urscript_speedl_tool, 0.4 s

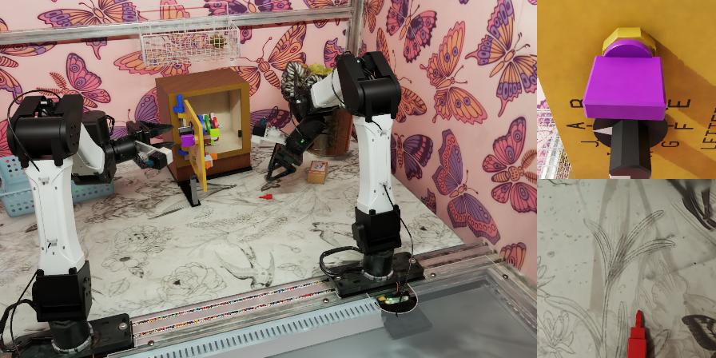R 7 630 1109, -61 79 -1, 7 7 100, 61. L -245 504 1064, 81 -1 59, 0 100 2, 42. Camera 715, 0 51 86, 100 0 0

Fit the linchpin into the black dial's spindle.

speedl(in_tool([-0.040, -0.003, 0.010, -0.08, -0.16, 0.06]), a=5) # right
rq_move(112) # right
speedl(in_tool([0.000, 0.000, 0.000, 0.00, 0.00, 0.00]), a=5) # left
rq_move(141) # left
